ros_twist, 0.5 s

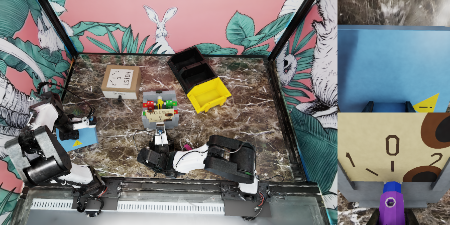R 236 48 65, 94 8 -34, 8 -100 0, 25. L 218 431 60, 1 3 -100, -94 -35 -2, 34. Camera -97 6 875, 47 1 -88, 2 -100 0

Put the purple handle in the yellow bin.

right_twist: {linear: {x: 0.000, y: 0.000, z: 0.000}, angular: {x: 0.00, y: 0.00, z: 0.00}}
right_gripper: {position: 0.000}
left_twist: {linear: {x: 0.001, y: 0.000, z: -0.009}, angular: {x: 0.01, y: -0.01, z: -0.01}}
left_gripper: {position: 0.000}
